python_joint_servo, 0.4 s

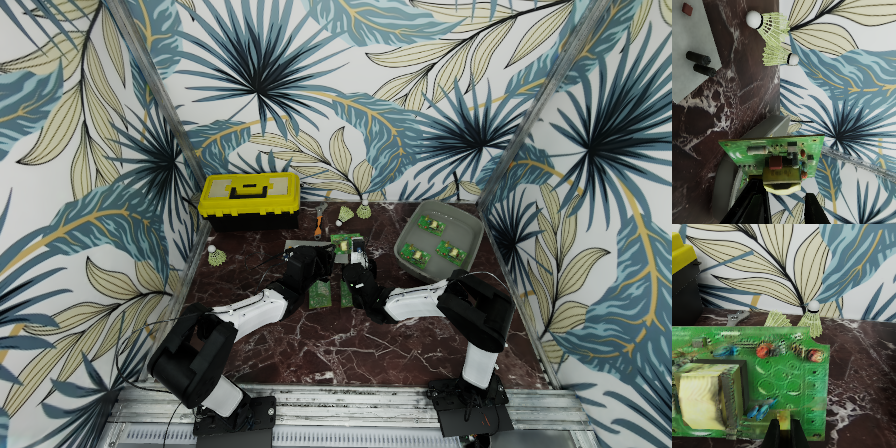R joints 50 106 49 37 51 12, 388 -47 141, 97 -4 -24, -3 -100 7, 7. L joints -37 91 45 27 -1 -103, 379 30 176, 76 -55 -34, 41 -1 91, 23. Camera -93 67 887, 63 -6 -78, -9 -100 1
right.servo_j([0.864, 1.857, 0.851, 0.641, 0.890, 0.209])
right.gripper.move(0.007)
left.servo_j([-0.637, 1.589, 0.789, 0.465, -0.021, -1.795])
left.gripper.move(0.023)

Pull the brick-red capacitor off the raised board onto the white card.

right.servo_j([0.867, 1.848, 0.855, 0.656, 0.894, 0.204])
right.gripper.move(0.000)
left.servo_j([-0.637, 1.592, 0.794, 0.467, -0.017, -1.802])
left.gripper.move(0.022)
